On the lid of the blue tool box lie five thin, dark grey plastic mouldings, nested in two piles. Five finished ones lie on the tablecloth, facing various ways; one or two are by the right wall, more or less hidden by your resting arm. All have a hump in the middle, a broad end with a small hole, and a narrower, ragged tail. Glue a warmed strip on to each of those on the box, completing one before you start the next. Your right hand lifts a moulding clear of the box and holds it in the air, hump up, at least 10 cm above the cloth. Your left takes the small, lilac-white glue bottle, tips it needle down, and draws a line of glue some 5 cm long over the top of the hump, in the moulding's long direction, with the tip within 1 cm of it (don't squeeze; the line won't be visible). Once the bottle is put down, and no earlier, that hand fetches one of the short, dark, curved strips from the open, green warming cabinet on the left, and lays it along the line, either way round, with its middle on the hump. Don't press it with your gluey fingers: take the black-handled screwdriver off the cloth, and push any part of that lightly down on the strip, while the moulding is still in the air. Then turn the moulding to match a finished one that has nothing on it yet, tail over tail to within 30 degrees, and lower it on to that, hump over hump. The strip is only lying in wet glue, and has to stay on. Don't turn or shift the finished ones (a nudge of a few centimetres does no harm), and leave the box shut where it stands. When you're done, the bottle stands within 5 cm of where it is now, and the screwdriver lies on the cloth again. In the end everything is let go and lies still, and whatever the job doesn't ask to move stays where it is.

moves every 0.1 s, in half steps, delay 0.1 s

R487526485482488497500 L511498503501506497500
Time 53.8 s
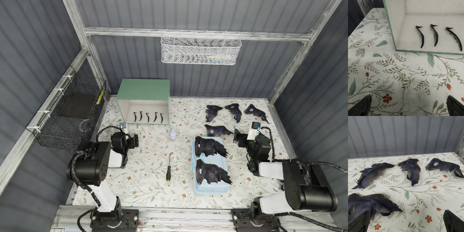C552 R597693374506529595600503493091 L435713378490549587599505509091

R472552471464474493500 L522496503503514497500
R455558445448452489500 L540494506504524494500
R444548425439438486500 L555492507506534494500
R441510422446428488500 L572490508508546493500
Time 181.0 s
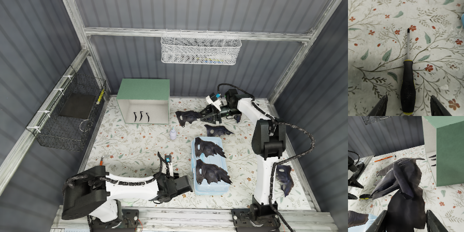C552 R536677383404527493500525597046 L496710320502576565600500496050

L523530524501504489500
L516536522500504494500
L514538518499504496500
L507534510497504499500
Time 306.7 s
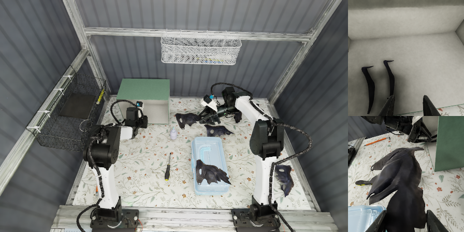C552 R536682383412547493505524597046 L455711409514558581599498485031

L467506529499492504494
L478498516502494506500
L482496508500496506500
L484496503500496506500
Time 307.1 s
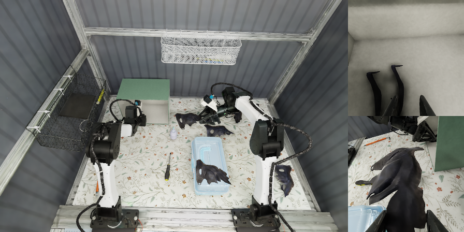C552 R536682383412547493505524597046 L452713413512558581599498487024

L484496503500496506500
L484496503499496504500
L484496503499496504500
L486496502499496504500
L490498501
L494498500
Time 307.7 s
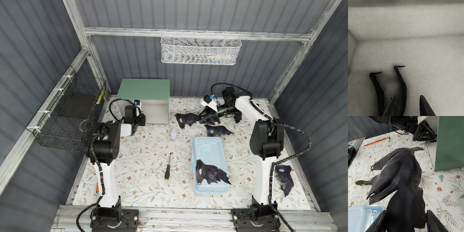C552 R536682383412547493505524597046 L451713414511558580599499488024

L496498501
L498496501
L499496503
hold
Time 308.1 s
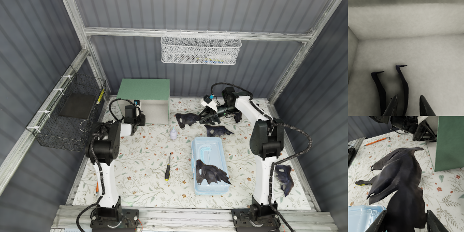C552 R536682383412547493505524597046 L450713414510559580599500488024

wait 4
L498504507503496501500
L498508513503494501500
L502516518502494499500
L507526521
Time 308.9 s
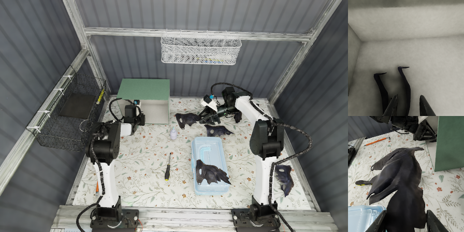C552 R536682383412547493505524597046 L449713415508559581599501490024

L510528518
L511524515
L511516513
L509512514
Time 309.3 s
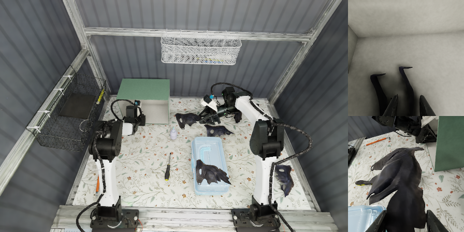C552 R536682383412547493505523597046 L449717417506560580600501491024

L508506512
L509504510
L509500508
L508500506
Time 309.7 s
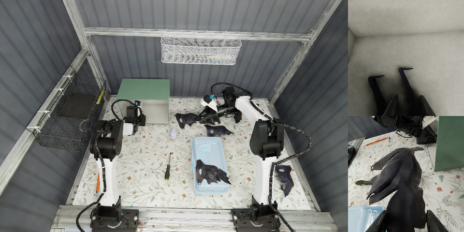C552 R536682383412547493505523597046 L449719418506560580600501491024

L508500506503498497495
L510502505503498497495
L508502504501498497495
L507500502501500497495
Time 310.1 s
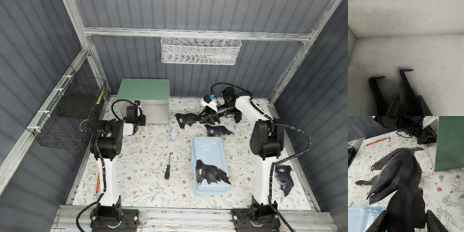C552 R536682383412547493505523597046 L449719418506559581600501492019

L506500500501502497495
L504500501500502500495
L504502499500502500495
L504502499498502501495
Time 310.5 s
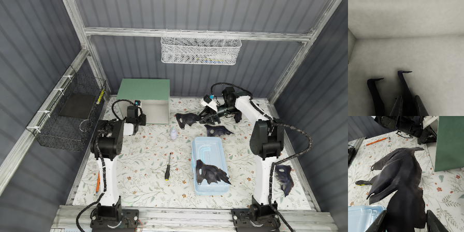C552 R536682383412547493505523597046 L449718419506558581600500492011

L502502499500502500495
L501502497500500500495
L499502498500500500495
L499500498498500501495
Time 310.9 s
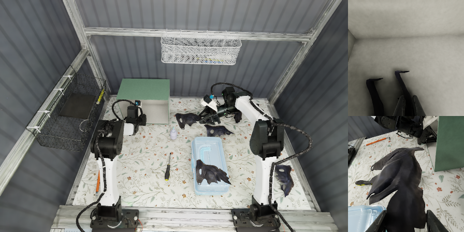C552 R536682383412547493505523597046 L449718419506558581600500492007

L499502498498500501508
L499494490
L499486484496500501500
L498476482
L498466480498500501500
L500468479
